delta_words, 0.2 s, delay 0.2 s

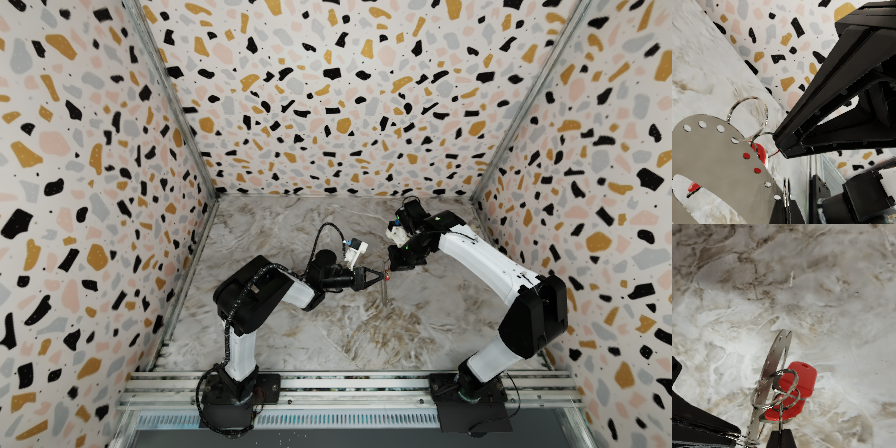R 188 710 433, -28 95 11, 93 25 25, 2. L 149 727 413, 99 9 11, 14 -79 -60, 2. Camera 874, 2 76 64, 100 -3 0

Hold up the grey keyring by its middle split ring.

R right 6 up 4 near 11 tipnear 17 ccw 6 tipright 4 close 2 L right 2 up 1 near 3 tipnear 3 ccw 1 tipright 1 close 2
